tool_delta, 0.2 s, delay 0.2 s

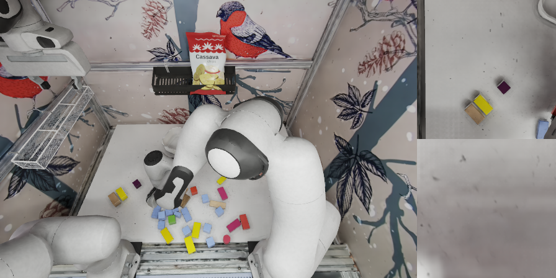R -198 835 384, 1 100 0, 48 -1 87, 60. L -414 302 456, 0 100 -3, 100 0 -1, 78. Camera 881, 0 76 65, 100 0 0

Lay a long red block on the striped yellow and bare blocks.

R511488463501501499493 L500500500500500500501
